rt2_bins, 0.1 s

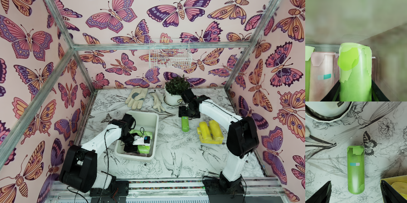R 395 -158 112, 34 -4 -94, -9 -100 1, 76. L 186 153 77, -15 -44 -89, -99 12 10, 41. Camera -118 72 883, 63 0 -77, -1 -100 -1

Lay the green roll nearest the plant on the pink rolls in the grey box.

0 128 128 128 128 128 128 41 127 128 128 129 130 128 198
